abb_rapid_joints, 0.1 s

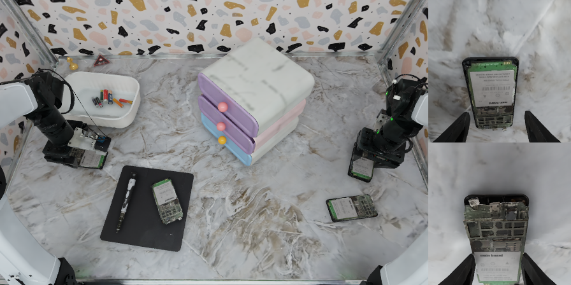R joints -14 113 75 -52 0 9, 341 -391 27, 0 0 -100, -39 -92 0, 50. L joints 12 114 79 -58 -1 108, 342 383 34, -4 0 -100, -99 10 4, 64. Camera 7 -5 697, 50 3 -87, 3 -100 -2
T_ROB_R: MoveAbsJ [-14.2,113.3,74.9,-52.1,0.0,9.2], vmax, fine, tool0;
T_ROB_R: g_MoveTo 50.0;
T_ROB_L: MoveAbsJ [12.1,114.3,79.2,-57.9,-1.0,108.0], vmax, fine, tool0;
T_ROB_L: g_MoveTo 63.8;

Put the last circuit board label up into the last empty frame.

T_ROB_R: MoveAbsJ [-14.2,113.5,76.2,-52.9,0.1,9.2], vmax, fine, tool0;
T_ROB_R: g_MoveTo 8.6;
T_ROB_L: MoveAbsJ [12.0,112.1,81.3,-60.6,-1.2,107.9], vmax, fine, tool0;
T_ROB_L: g_MoveTo 63.7;
